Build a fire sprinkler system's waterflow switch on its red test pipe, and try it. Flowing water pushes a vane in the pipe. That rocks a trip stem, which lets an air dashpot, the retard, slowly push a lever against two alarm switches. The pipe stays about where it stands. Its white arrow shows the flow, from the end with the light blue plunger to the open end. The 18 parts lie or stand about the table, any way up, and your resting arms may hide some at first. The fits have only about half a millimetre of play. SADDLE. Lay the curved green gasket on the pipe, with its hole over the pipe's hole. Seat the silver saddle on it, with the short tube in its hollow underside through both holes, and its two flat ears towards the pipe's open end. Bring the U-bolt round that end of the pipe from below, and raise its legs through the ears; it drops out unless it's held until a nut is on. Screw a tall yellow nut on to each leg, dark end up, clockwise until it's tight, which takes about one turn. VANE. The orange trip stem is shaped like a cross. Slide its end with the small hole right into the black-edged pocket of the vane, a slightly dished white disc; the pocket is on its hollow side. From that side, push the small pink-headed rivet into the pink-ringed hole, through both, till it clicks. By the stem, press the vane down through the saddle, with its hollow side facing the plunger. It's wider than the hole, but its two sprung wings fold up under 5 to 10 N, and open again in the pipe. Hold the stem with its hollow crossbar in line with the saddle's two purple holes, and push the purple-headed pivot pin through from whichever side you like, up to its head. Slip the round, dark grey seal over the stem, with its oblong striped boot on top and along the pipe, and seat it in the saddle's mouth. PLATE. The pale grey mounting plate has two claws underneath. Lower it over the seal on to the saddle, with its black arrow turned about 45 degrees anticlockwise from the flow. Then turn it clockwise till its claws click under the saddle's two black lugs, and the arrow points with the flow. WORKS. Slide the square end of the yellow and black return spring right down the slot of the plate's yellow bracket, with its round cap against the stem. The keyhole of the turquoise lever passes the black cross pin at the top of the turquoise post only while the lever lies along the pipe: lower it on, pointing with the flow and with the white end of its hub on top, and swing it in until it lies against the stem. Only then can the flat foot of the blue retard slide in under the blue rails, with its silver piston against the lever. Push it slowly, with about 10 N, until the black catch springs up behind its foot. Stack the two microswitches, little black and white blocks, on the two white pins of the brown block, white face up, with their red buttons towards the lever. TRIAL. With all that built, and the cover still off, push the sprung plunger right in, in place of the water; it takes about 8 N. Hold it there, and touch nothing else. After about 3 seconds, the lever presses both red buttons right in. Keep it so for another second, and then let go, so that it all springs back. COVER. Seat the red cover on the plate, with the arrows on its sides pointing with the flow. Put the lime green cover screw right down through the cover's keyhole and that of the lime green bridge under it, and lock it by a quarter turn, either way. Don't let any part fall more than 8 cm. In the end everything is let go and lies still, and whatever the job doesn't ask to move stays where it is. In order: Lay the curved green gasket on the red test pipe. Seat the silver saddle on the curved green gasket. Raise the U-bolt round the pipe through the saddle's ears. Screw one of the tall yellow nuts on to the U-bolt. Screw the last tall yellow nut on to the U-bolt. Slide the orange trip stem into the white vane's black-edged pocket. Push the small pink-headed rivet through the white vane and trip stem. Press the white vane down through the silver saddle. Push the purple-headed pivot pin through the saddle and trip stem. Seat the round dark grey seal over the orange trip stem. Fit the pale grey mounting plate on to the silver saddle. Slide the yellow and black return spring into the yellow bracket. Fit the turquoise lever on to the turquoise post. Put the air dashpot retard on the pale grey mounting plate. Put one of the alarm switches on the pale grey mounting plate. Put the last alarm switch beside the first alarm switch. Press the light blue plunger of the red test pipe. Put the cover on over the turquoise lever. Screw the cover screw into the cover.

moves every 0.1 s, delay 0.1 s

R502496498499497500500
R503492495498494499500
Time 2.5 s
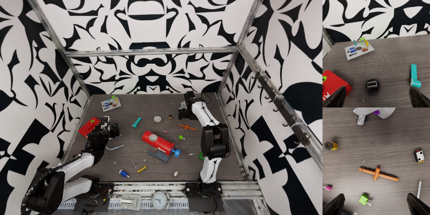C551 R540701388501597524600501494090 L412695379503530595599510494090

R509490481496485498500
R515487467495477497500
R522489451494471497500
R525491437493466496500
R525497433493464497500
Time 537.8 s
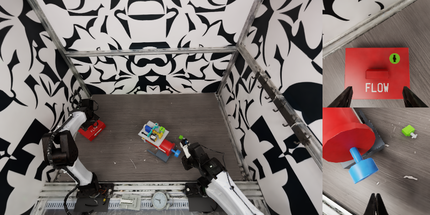C551 R527707323466584542588513545000 L367708382459587526555501583071

R496500508503502502500
R497497507502502501500
R497498506
R498498505
R498498505
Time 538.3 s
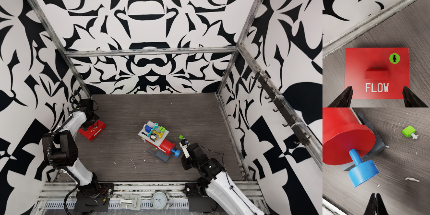C551 R526708324466583543589514544000 L367708382459587526555501583071

R498498504
R498499503
R499499502
R499498501
hold
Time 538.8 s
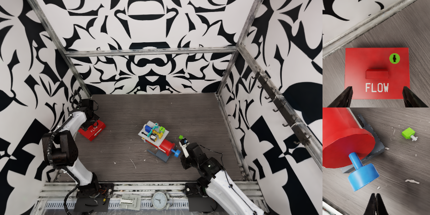C551 R526708325466583544589513543000 L367708382459587526555501583071

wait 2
R497499502
R495499503
R492498506
R490497508
R489496509
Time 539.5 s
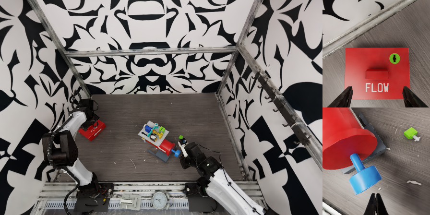C551 R525709325467584543589513544000 L367708382459587526555501583071

R488494510502501502500
R488493512503501502500
R488492512503501502500
R489492511503501503500
R489490511504501504500
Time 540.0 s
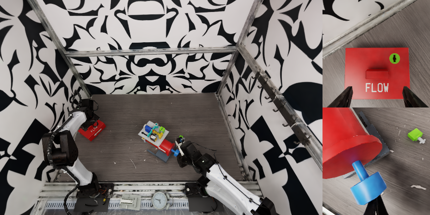C551 R522710327468585541589512544000 L367708382459587526555501583071

R488489511504501504500
R489489510504500504500
R488489511504500504500
R488489511504500504500
R488489511504500504500
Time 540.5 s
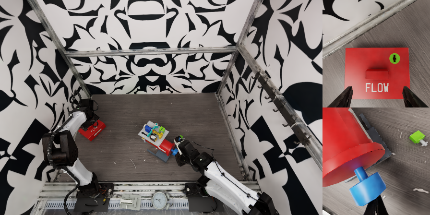C551 R520710329468586541589512543000 L367708382459587526555501583071

R488489511504500504500
R489488510505500504500
R489487509505500505500
R488486509505499506500
R489486509505499506500
